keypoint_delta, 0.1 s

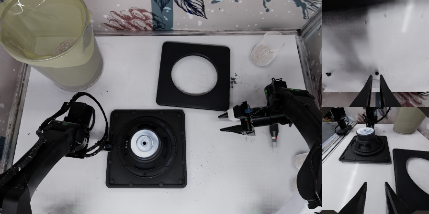R 196 751 187, -88 48 -5, -6 0 100, 41. L -301 824 129, -27 96 3, -11 0 -99, 17. Camera 848, -1 95 31, 100 1 0

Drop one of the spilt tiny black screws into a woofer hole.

R500500500499500504500500495 L501510499499500501498501492
